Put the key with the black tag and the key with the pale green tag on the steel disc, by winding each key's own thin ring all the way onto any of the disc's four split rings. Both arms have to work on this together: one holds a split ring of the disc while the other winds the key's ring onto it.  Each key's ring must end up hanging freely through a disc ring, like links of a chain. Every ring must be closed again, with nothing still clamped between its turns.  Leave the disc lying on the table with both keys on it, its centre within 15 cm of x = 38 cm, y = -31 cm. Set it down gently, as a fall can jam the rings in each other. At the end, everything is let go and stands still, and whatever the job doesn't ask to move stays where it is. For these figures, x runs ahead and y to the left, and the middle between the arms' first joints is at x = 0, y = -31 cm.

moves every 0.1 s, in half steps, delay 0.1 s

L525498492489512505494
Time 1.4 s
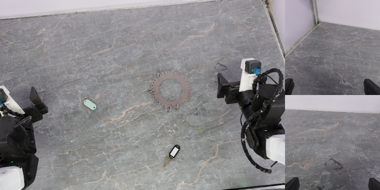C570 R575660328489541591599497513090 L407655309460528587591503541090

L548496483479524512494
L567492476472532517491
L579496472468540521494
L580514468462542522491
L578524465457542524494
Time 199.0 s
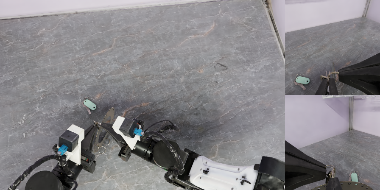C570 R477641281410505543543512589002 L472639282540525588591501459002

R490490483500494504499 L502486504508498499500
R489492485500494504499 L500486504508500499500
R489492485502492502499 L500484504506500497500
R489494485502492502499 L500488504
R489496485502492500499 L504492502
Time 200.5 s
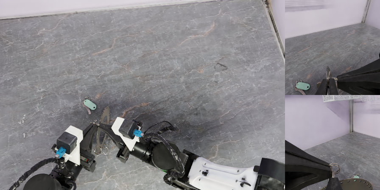C570 R476639280410503543543514589002 L472636282540519590591501459002

R497506494500494498499 L500504498
R497506492500494498499
R497506492500494498499 L500504498
R497504494500494498499 L500506500
R497506494500494498499 L500506500
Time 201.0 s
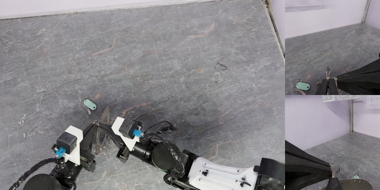C570 R476639280410503543543514589002 L472636282540519590591501459002

R497506494500494498499 L500506500
R497506492500494498499 L500504498
R497506492500494498499 L500504498
R497504494502494498499 L500506500
R497506494502494498499 L500508500
R495504491494494499499 L500508500
R495504491488494503499 L500504498
R495502489481494506499 L500504500
R493502489479494508499 L500506500
R493500487477494508499 L500508500
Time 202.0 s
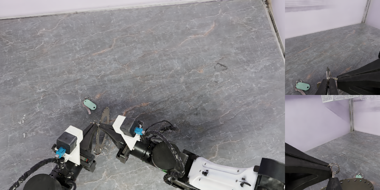C570 R476639280410503543543520588002 L472636282540519590591501459002

R491500487477494508499 L500506498
R491500487483494506499 L498506500
R493500487490494503499 L498506500
R493500487494494501499 L500506500
R493500487498494500499 L500506500
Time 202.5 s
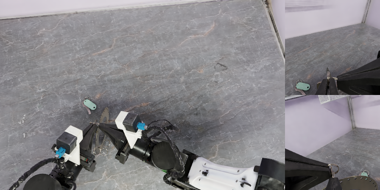C570 R476639280410503543542531585002 L472636282540519590591501459002

R493500487498494498499 L500506500
R493500487500494498499 L498506500
R493500487500494498499 L498506500
R493500487500494498499 L498506500
R491500489500494498499 L500506498
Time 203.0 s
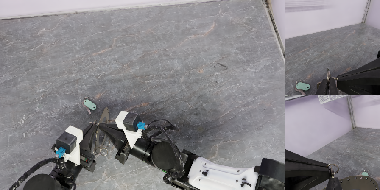C570 R476639280410503543542532585002 L472636282540519590591501459002

R491500493500494498499 L498506500
R488502495500494498499 L498506500
R488502497500494498499 L500506498
R490504499506494497499 L500506498
R494506501515494493499 L502508498
R496508504521494490499 L502508498
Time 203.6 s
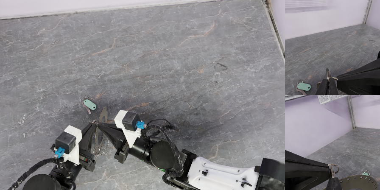C570 R475638281410503543542532585002 L471635282539518590592501460002

R497510508525494488499 L502508498
R499510510527494487499 L502508498
R501512512527496487499 L502508496
R501512512521496488499 L502508496
R501512512515498491499 L502508498
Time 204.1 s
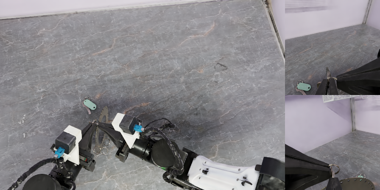C570 R475638281409503541541520589002 L472635282539518590592501460002

R501512512511500495499 L502508498
R501512512507500495499 L502506498
R501512512506500497499 L500506498
R501510512506500497499 L500506500
R501508512
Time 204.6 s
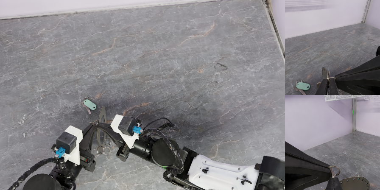C570 R475639281408504540540515590002 L472636282540519590591501459002

R503504512
R503500512 L500496500
R505500511 L500496500
R505500511 L500496500
R505500511 L500496500
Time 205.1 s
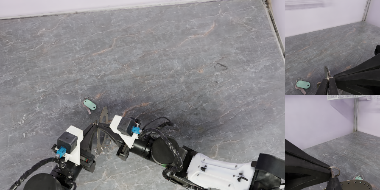C570 R475640281408503538538513591002 L472637282540520590591502459002

R503500510 L500496500
R503500510 L500496500
R503500508 L500496500
R505502509 L500496502
R505502509 L500496502
R503502506 L500496502
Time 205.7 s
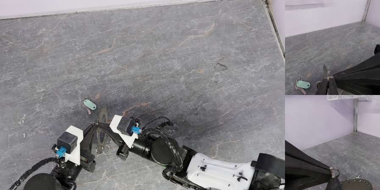C570 R475639281408503538538513591002 L472637282540520590591502459002

R502502504 L500496500
L500496502
R502504502 L500496502
R502504502 L500496502
R502504502 L500496502
R502504502
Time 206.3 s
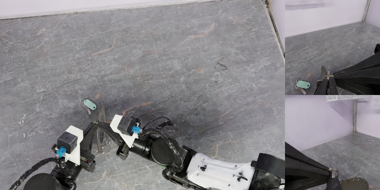C570 R475639281408503539539513591002 L472637282540520590591502459002

R500504500
R500504498
R500504498
R500504500
R502504500
R500504500
R500504498
R500504498
R500504500
R502504500
R500504500
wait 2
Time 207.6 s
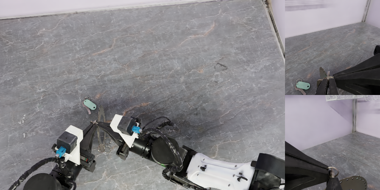C570 R475639282408503539539513591002 L472636282540520590591501459002

hold
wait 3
L498502500493500487500
L498502500487502473500
L496502500480502460500
L498504500476504453500
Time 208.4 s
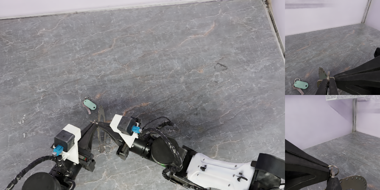C570 R475640282408503539540513591002 L471636283540520589591494460002

L502508496475506451500
L503508494473508449500
L503510494473508449500
L503510494473508447500
L503510492471508447500
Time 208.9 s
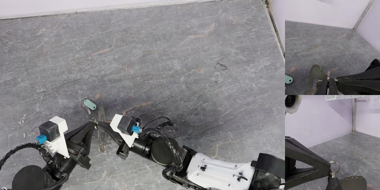C570 R475640282408503540540513591002 L470637283548520586584463462002

L503512492471506449500
L503512492471506449500
L503512494471506449500
L501512494471506449500
L501514494469506451500
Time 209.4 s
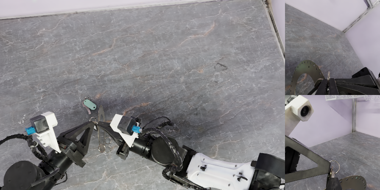C570 R475640282408503540540513591002 L470637284555518581567433469002

L501514492469506451500
L501514492468506453500
L501516492466506453500
L501516490466506453500
L499516490464504452500
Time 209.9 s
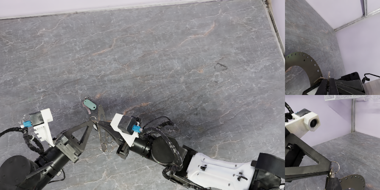C570 R475640282409503541541513591002 L470638284562516577544412483002

L499516488464504454500
L501516488473506467514
L503514488482504478513
L503514488491504489508
L501516486493504493500
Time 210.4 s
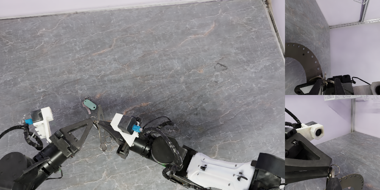C570 R475640282409503541541513590002 L470639285566514574524403497014

L501518488494504497500
L501518488494502499500
L501518490
L499512494
L495506491
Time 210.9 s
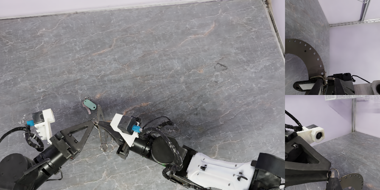C570 R475640282408503540540513591002 L470640284567514573522402499014

L491500489
L487500487
L487506485
L487514485494502501500
L491518487492502501500
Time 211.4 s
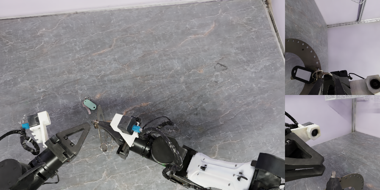C570 R475640282408503540540513591002 L468638282567511574521402496014

L495518491492502501500
L501516494494502501500
L500512496494500503500
L498512498
L498510500
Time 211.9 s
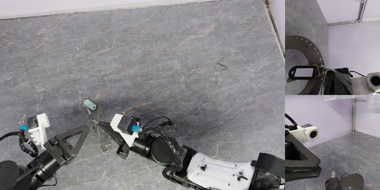C570 R475640282408503540540513591002 L467639280567513573521402497014

L498506502
L500504502
hold
L500496504
L500494504
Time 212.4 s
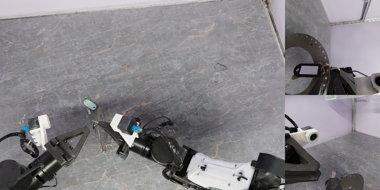C570 R475640282408503540540513591002 L467641280567515572522402500014

L500494504
L500492504
L500492504
L500490502
L500492502
L500496502
